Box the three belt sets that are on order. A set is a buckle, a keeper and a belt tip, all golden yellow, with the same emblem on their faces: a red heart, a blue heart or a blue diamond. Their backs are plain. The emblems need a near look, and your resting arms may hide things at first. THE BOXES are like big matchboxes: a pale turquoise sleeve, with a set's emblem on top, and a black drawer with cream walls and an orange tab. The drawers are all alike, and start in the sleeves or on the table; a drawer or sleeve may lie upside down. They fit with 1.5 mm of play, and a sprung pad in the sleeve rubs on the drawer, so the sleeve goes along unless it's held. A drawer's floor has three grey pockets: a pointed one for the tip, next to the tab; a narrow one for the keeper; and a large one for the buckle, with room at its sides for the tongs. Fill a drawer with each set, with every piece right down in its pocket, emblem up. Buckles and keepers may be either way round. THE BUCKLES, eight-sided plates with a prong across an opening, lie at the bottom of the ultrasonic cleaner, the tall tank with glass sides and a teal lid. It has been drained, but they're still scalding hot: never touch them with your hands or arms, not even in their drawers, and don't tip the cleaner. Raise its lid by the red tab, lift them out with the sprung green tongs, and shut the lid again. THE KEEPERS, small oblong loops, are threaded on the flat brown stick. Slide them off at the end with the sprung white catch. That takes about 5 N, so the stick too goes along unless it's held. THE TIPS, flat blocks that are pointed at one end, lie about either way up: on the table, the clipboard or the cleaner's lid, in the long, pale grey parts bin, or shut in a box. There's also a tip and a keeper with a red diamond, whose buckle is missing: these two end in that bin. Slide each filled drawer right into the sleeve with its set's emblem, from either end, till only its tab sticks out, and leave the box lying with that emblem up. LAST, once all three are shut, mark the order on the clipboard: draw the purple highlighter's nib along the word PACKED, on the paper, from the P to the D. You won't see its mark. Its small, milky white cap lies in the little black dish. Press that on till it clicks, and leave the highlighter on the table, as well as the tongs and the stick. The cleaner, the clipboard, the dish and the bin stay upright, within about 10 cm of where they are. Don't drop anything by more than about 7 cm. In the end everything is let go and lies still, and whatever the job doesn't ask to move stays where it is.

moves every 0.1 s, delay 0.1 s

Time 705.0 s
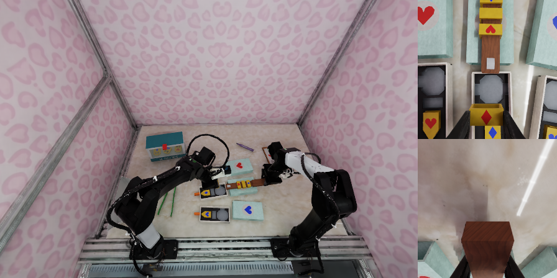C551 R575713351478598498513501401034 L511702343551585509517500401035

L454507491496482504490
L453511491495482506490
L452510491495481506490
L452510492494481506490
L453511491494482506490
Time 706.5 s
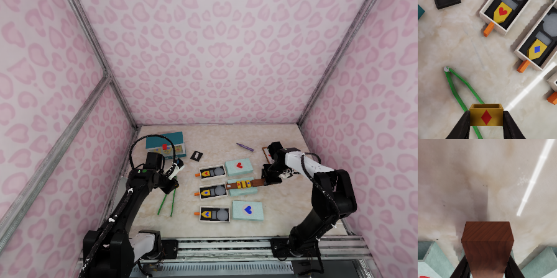C551 R575713351478598498513501401034 L460695339533588533575497434035

L455512484492485505490
L458512484492486505490
L458511485492486505490
L457509486492486504490
L458507488493486504490
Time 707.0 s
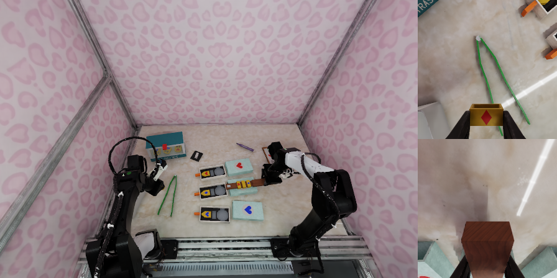C551 R575713351478598498513501401034 L443696336523590536588496452035

L457505489493486504490
L456504491493486504490
L458505491493486504490
L458505491492486503490
L459505491493486503490
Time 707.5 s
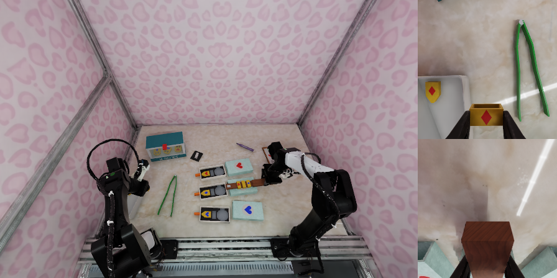C551 R575713351478598498513501401034 L426694333513592537596497473035

L460505491493487503490
L472506492493491502490
L477506493493493502490
L479506493494493501490
L479507492494493501490
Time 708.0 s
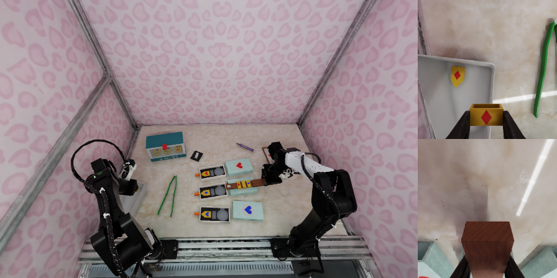C551 R575713351478598498513500401034 L413693332505593536599499488035

L481507493494493501490
L485508494494495501490
L487507494494495501490
L487508494494495501490
L487507494494495501490
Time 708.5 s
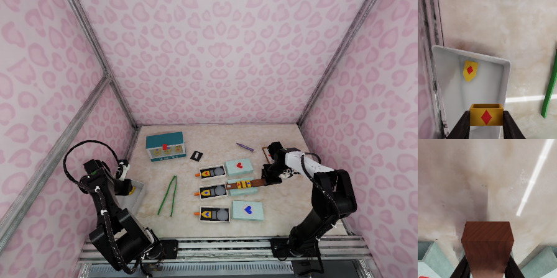C551 R575713351478598498513500401034 L408693331502593536600500494035

L487508494494495500490
L489508495495495500490
L492508495495496500490
L495508495495497500490
L496508496495498500490
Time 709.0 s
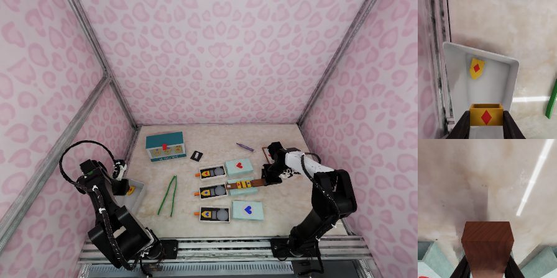C551 R575713351478598498513500401034 L405692331501594535600500497035

L496508496495498500490
L496508496495498500490
L497507496496498500490
L498504497497498500490
L499502498
L500502499
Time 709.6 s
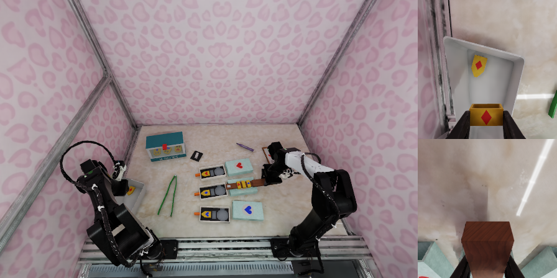C551 R575713351478598498513500401034 L404694330500595531600501499035

hold
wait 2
L501512500
L500524501
L500536501
L500542501
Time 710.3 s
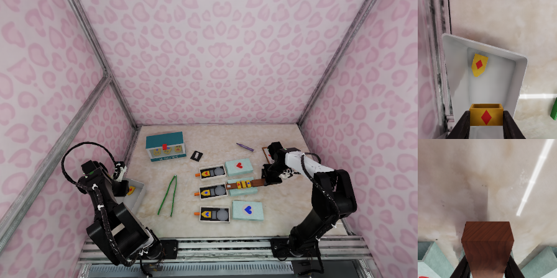C551 R575713351478598498513500401034 L404697329500595530600500500035

L498529503
L496524505503501502490
L496521505503501502490
L498525503
L499521501
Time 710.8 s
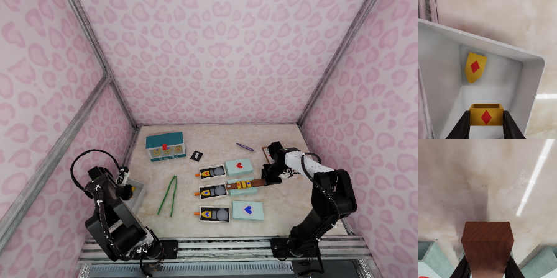C551 R575713351478598498513500401034 L404708329501595530600500500035

L499517502
L499515501
L500516500
L501516499
L501515500
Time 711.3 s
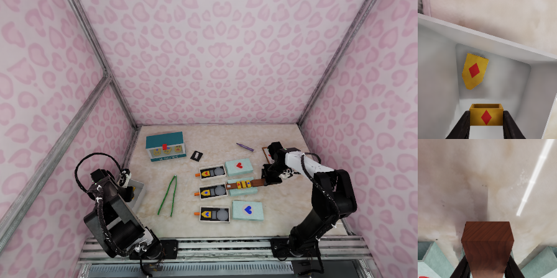C551 R575713351478598498513501401034 L404713330500595530600500500035

L501514500
L501514499
L502511499
L502509498
L502507498
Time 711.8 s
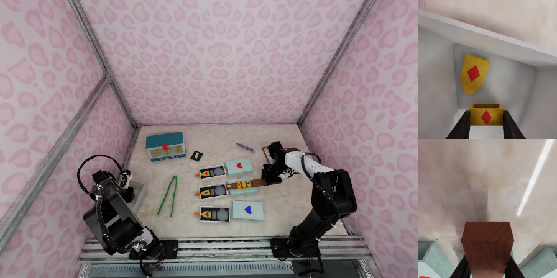C551 R575713351478598498513501401034 L403716330500595530600500500035

L503507498
L504507497
L504507497
L503505497
L501502500
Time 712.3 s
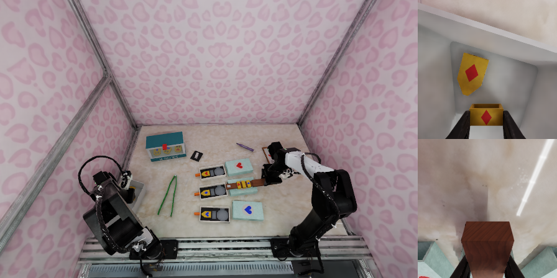C551 R575713351478598498513501401034 L404718330500595530600500500035

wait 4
L502500500
hold
hold
L501500500500500500514
L501500500500500500510
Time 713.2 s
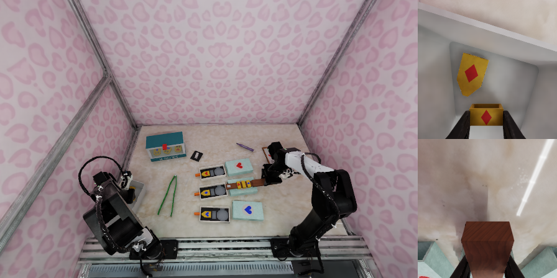C551 R575713351478598498513501401034 L404718330500595531600500499035

L501484499500500500509
L501468499
L501452500
L498441502
L512446502502503500500
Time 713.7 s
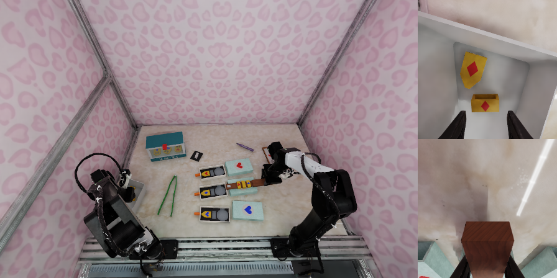C551 R575713351478598498513501401034 L404710330500595531600500499045

L528456500500507498500
L542470499500511496500
L549478501501513496500
L548483501502513496500
L547487502503512496500
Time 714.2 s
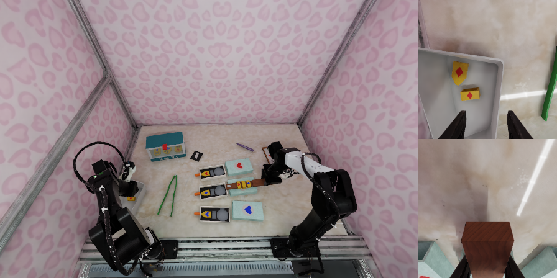C551 R575713351478598498513501401034 L414698332505594533599499486045

L548492501503512496500
L548495500502511496500
L548496501502511496500
L546495502503511496500
L545497502503510496500
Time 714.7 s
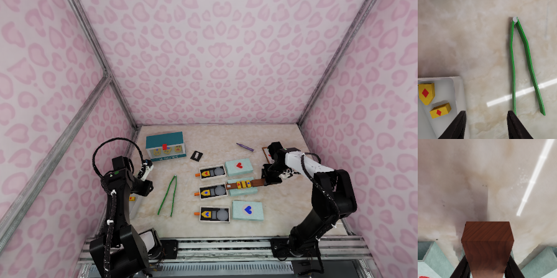C551 R575713351478598498513501401034 L433695333515593534594497467045

L544496503503510496505
L544496506504510496500
L543496508505510496500
L544496508506510496500
L544495509506510496500
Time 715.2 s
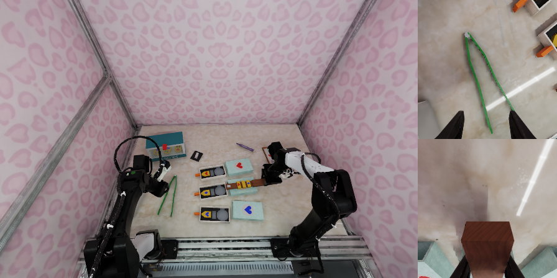C551 R575713351478598498513501401034 L453696334527592530585493447049

L543494510507510496500
L543494510507510496500
L544496511506510496500
L544498511505510496500
L545498512505510496500
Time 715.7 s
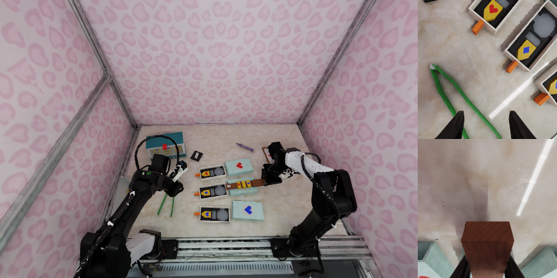C551 R575713351478598498513501401034 L469696335535589529574492433049

L545495513506510496500
L546493514507510495500
L547490516508510495500
L549486519509511494500
L550484520510511493500
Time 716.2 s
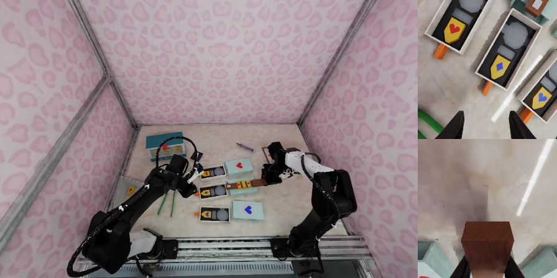C551 R575713351478598498513501401034 L487700336542588521560491420049

L551484519510511493500
L552485518509512493500
L553485517509512493500
L553486517509512493505
L554487516509513492505
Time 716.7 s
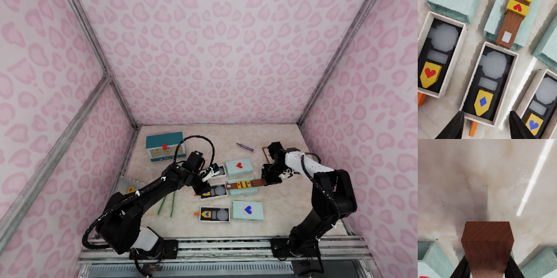C551 R575713351478598498513501401034 L503701339548586517547492412050

L554487515509513492500
L554489515509514492500
L554489514509515492500
L552489514509514492500
L540488512508510493500
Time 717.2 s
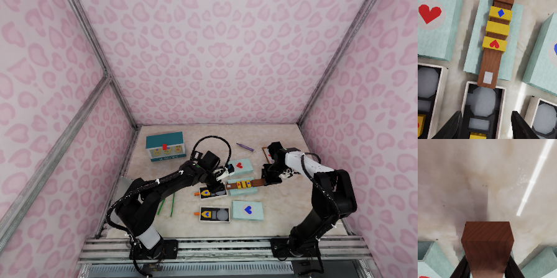C551 R575713351478598498513501401034 L520704341554583511531493405053

L536487510507509494500
L532487509507508494500
L533487509507508494500
L529489507506507494500
L526489507505506495500
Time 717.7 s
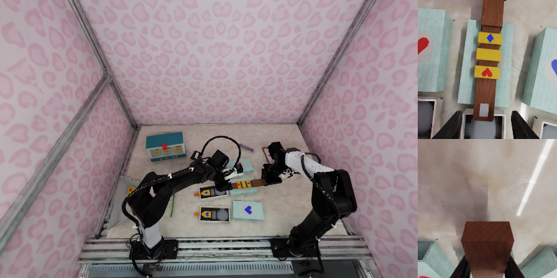C551 R575713351478598498513501401034 L530705343557582508521495402054

L524488507505506495500
L523487507505505495500
L521487506505505495500
L521488506505505495500
L521488506505505495500
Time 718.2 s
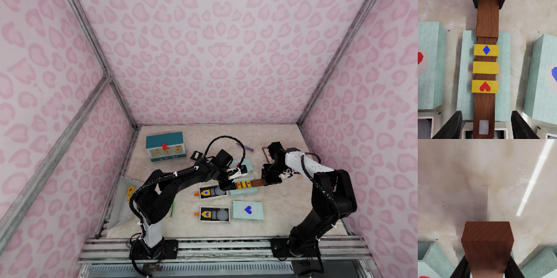C551 R575713351478598498513501401034 L534706344558581506515496401054

L518488505505504495500
L516487505505503495500
L513486505504502495500
L513486505504502495500
L513487505504501496500
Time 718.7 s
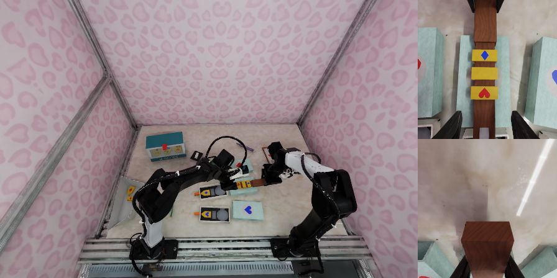C551 R575713351478598498513501401034 L536706344559581505513497401054

L512487505504501496500
L511488505504501496500
L507493503502501498500
L503497502
hold
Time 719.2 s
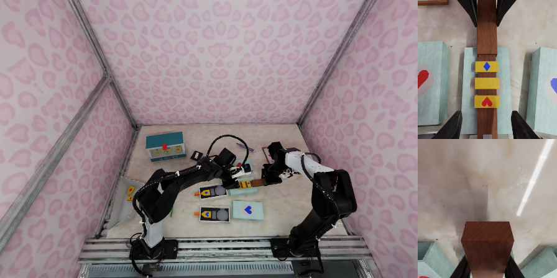C551 R575713351478598498513501401034 L539703346562578507512500401054

hold
L499501499
L499501499
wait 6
L501508499
L503514500
